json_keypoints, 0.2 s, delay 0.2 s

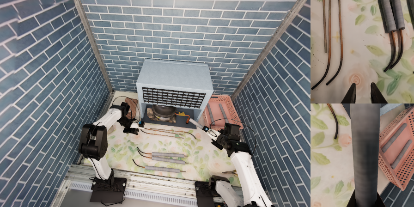R 265 -339 168, 59 -7 -81, 66 -54 52, 20. L 302 172 111, -12 -53 -84, -98 17 4, 22. Camera -92 29 906, 64 3 -77, 4 -100 0
{"right": {"points": [194.8, -331.5, 264.3, 252.4, -328.5, 157.2, 278.6, -350.2, 178.1]}, "left": {"points": [317.0, 235.4, 212.2, 281.6, 176.0, 111.9, 322.7, 168.7, 110.4]}}

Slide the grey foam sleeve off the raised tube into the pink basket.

{"right": {"points": [195.2, -387.2, 287.7, 246.6, -382.8, 178.1, 266.3, -406.8, 191.6]}, "left": {"points": [293.3, 223.0, 212.5, 259.4, 170.6, 108.0, 299.2, 161.7, 107.5]}}
